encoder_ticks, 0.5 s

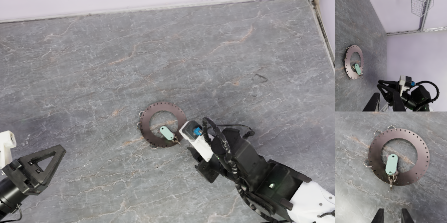R joints 43 73 34 -7 -2 -2, 249 -74 91, 50 49 -72, 70 -71 0, 20. L joints 20 45 16 11 67 -64, 249 224 195, 64 -75 -14, -3 -21 98, 14. Camera 127 3 741, 33 -3 -94, -11 -99 0
2532,2883,2433,1967,2031,2026,20,2271,2565,2227,2174,2810,1321,14

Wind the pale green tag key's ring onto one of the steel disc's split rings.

2531,2876,2433,1962,2030,2022,22,2271,2565,2227,2174,2810,1321,13
